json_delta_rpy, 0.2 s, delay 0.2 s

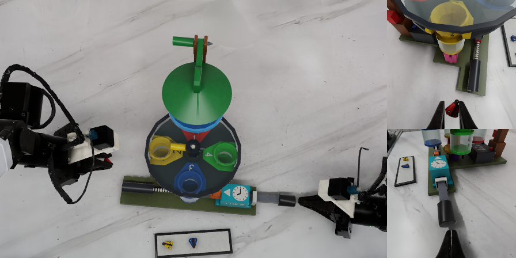R 198 -219 26, 26 88 -40, 96 -28 0, 0. L 266 175 86, 10 -69 -72, -99 -11 -4, 15. Camera -10 16 853, 41 -1 -91, -1 -100 1

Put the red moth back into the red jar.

{"left": {"position": {"x": 4.8, "y": -15.0, "z": 19.1}, "rotation": {"roll": -7.4, "pitch": -1.4, "yaw": 3.2}, "grip": 0.08}}
